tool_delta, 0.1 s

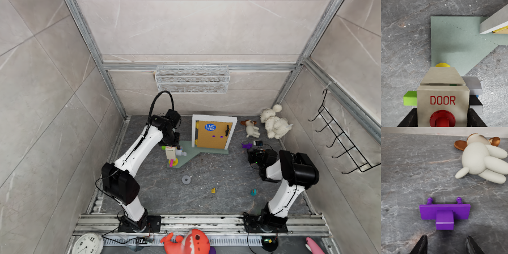R 401 868 528, -12 44 89, 99 0 14, 42. L -101 682 458, 2 96 29, 100 0 -9, 50. Camera 901, 0 77 64, 100 0 0

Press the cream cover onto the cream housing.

R500500500500500500501 L498499503500499500457
